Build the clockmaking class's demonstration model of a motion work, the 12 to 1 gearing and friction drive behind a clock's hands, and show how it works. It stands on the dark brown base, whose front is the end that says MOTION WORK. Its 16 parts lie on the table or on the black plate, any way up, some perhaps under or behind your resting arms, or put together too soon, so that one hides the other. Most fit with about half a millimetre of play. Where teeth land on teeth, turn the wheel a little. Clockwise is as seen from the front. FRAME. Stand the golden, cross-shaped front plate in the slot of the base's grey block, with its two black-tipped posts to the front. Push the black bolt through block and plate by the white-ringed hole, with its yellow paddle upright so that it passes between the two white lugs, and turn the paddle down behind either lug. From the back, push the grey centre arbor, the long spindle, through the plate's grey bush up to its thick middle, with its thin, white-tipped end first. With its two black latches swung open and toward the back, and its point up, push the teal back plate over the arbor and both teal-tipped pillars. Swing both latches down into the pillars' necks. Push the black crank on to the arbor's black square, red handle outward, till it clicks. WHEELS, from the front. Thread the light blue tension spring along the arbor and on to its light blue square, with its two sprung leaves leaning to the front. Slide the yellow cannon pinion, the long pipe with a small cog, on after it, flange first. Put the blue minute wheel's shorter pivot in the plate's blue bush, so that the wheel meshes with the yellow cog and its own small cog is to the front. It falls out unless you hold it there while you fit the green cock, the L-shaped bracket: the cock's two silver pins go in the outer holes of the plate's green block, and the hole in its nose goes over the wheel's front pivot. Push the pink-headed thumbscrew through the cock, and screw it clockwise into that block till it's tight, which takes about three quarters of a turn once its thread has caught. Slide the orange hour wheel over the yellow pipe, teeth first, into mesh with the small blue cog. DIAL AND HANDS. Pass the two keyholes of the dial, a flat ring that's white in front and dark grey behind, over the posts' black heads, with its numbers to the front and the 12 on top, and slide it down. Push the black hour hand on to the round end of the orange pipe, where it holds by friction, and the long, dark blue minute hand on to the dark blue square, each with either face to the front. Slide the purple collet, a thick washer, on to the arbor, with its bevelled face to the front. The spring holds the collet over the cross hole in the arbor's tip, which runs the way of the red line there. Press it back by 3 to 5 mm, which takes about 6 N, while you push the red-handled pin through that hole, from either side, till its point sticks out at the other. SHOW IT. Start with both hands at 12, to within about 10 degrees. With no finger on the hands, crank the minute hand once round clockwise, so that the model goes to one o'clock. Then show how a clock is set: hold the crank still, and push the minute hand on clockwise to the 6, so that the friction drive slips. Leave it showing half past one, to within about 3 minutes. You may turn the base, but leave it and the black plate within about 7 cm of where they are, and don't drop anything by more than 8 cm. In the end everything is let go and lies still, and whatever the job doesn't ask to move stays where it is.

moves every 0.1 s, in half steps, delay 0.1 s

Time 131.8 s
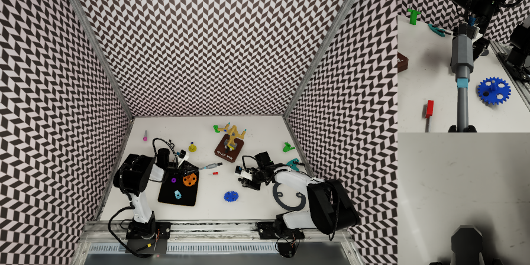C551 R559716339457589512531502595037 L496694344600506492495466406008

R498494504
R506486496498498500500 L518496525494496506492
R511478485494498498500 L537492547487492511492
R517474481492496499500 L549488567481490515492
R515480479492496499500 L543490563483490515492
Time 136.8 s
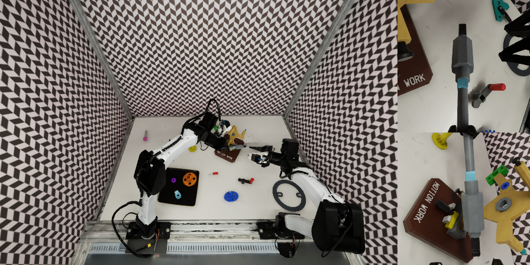C551 R563676365429543556510427568037 L533673363573569503551448432008

R485506513512496499500
R485508515510496499500
R481510513508496499500
R485510509506498500500
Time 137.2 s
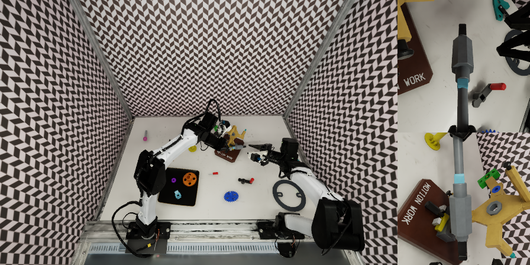C551 R562675367429539558509423563037 L533673363573569502551448432008

R488510505
R494512502
R494516500
R494516500
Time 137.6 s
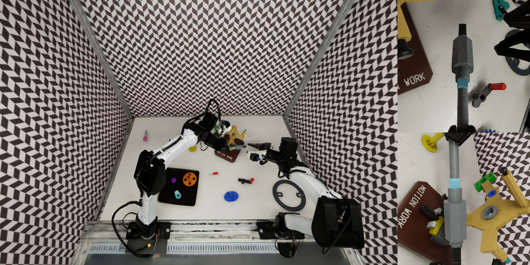C551 R561674368428538558508421561037 L532673363573569502551448432008

R494518498
R496516500
R500512500
R502504504
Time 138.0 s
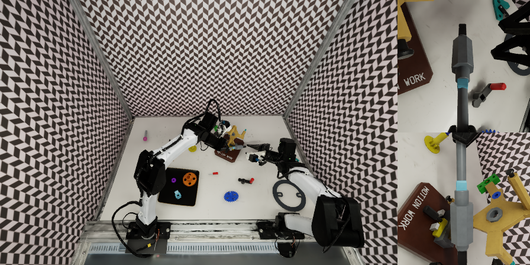C551 R560676368428538558508422562037 L533673363573569502551448432008

hold
hold
hold
hold
